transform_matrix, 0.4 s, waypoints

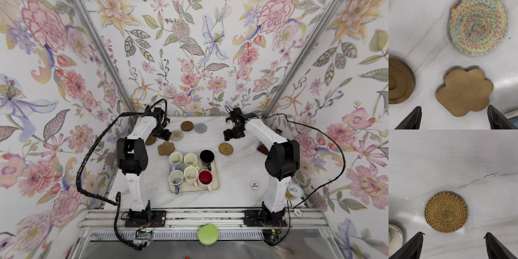R 434 -189 112, 22 6 -97, 26 -96 0, 78. L 451 272 92, 18 -3 -98, -34 -94 -3, 77. Camera -62 60 793, 64 0 -77, 0 -100 0
right matrix: 0.938 0.265 0.224 0.434 0.259 -0.964 0.057 -0.189 0.231 0.005 -0.973 0.112; gripper: 0.078
left matrix: 0.923 -0.342 0.176 0.451 -0.342 -0.939 -0.034 0.272 0.178 -0.029 -0.984 0.092; gripper: 0.077

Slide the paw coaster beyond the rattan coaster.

right matrix: 0.938 0.265 0.225 0.434 0.258 -0.964 0.057 -0.189 0.232 0.005 -0.973 0.112
left matrix: 0.599 -0.798 0.068 0.416 -0.790 -0.603 -0.113 0.302 0.132 0.014 -0.991 0.076; gripper: 0.079
